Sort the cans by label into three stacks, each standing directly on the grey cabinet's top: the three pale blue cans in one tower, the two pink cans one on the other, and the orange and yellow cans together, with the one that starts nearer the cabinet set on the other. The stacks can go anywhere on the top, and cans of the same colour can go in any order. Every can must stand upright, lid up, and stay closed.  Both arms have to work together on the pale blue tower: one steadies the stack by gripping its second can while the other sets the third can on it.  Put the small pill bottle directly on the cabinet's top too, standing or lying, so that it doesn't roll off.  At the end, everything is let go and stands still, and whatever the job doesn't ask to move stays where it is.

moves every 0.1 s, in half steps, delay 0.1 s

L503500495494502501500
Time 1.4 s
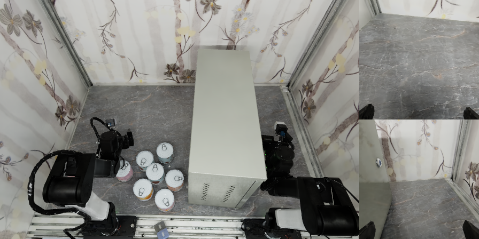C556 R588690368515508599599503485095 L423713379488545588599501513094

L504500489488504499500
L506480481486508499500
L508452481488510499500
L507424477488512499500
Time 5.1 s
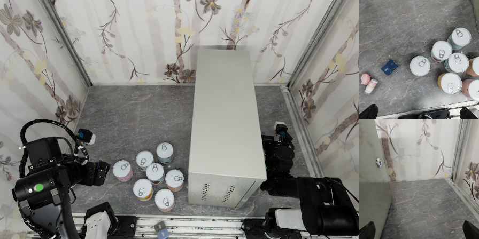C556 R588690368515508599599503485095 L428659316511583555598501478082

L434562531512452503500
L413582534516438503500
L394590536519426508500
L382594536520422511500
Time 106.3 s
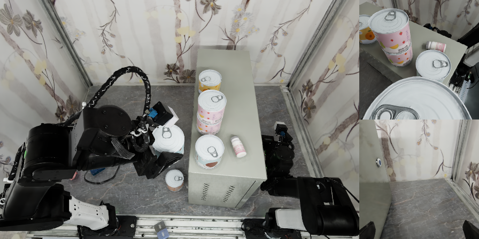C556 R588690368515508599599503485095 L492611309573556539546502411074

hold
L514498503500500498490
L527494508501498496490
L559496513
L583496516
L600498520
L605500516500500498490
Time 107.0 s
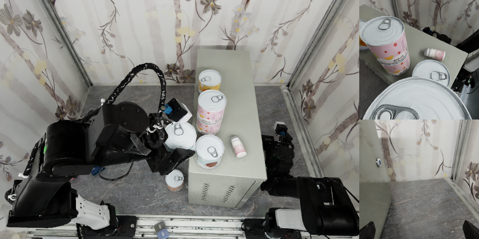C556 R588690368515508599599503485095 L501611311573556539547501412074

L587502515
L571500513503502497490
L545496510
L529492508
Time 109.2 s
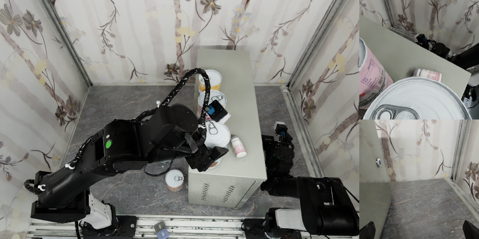C556 R588690368515508599599503485095 L520618315574555539546501411074

L494506499
L494506499
L494506501
L494506501
L496506501
L496506499
L498506500
L498506500
L496506501
L498506502
L498506502
L500506500
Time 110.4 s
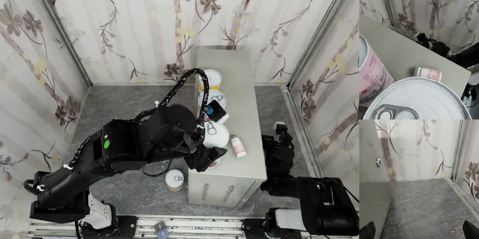C556 R588690368515508599599503485095 L519618315573556539546501411074

L500506500
L500504500
L500504500
L500504500502500502521
L502504500502500500521
L504502501502500500515
L508496502
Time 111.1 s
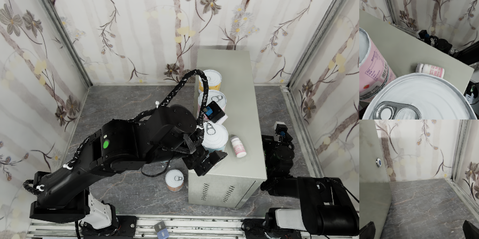C556 R588690368515508599599503485095 L518619315572558539547502412093

L508494500
L508494500
L500490492501504494500
L489486483502506492500
L465490472503512488500
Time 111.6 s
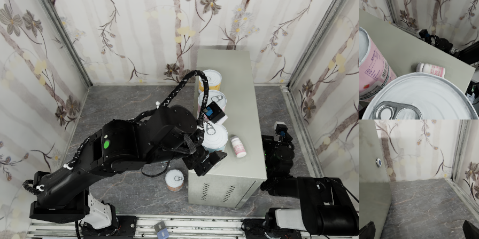C556 R588690368515508599599503485095 L517620315571558540547503412093

L443490461503520484500
L428506464506526483500
L428514472507530479500
L435538496507526477500
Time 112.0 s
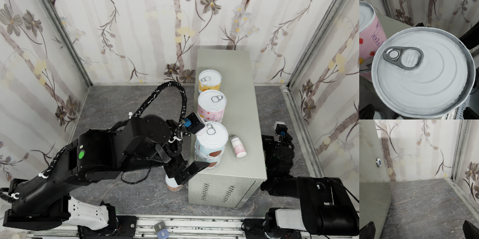C556 R588690368515508599599503485095 L505623311575555535541503409093

L448552511507524477500
L467566520509524477500
L481570521511526476500
L498580520514530474500
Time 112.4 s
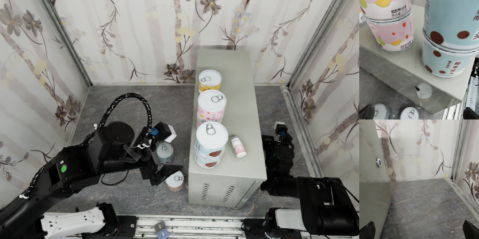C556 R588690368515508599599503485095 L491638315579551534539502408093

L506586520514532472500
L514588519517534471500
L517588518518536471500
L515588516518538471500
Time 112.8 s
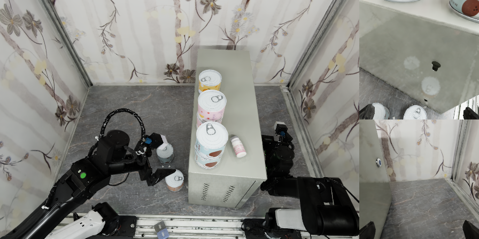C556 R588690368515508599599503485095 L487664322584545529533499406093

L514588513520540472500
L507590508520540474500
L502594502522540476500
L495594495519536478500
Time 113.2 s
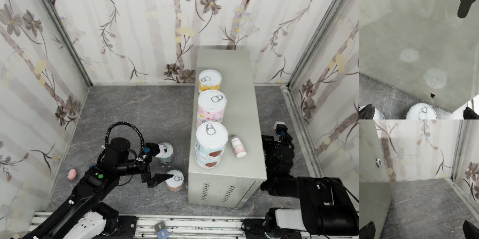C556 R588690368515508599599503485095 L485685326590539521523499403093

L488592487519534479500
L488572481516528481500
L490552481516524483500
L494532482511518486500
